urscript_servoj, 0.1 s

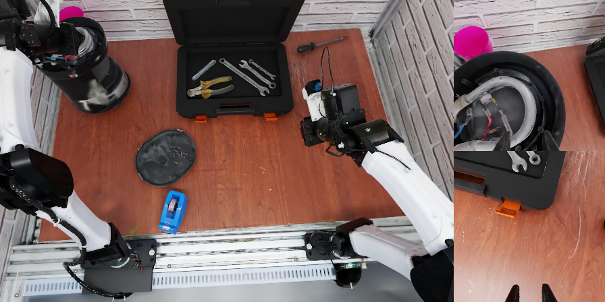R joints 16 70 53 -39 0 0, 306 -217 165, 53 16 -83, 28 -96 -1, 18. L joints 13 109 116 -53 14 14, 505 376 292, 70 -10 -71, -13 -99 1, 26. Camera -21 19 856, 35 -2 -94, -4 -100 1
servoj([0.2870, 1.2153, 0.9273, -0.6818, 0.0000, -0.0029]) # right
rq_move(206) # right
servoj([0.2253, 1.9063, 2.0173, -0.9278, 0.2448, 0.2458]) # left
rq_move(184) # left

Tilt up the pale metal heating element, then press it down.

rq_move(203) # right
servoj([0.1988, 1.9842, 2.0975, -0.9027, 0.2179, 0.2124]) # left
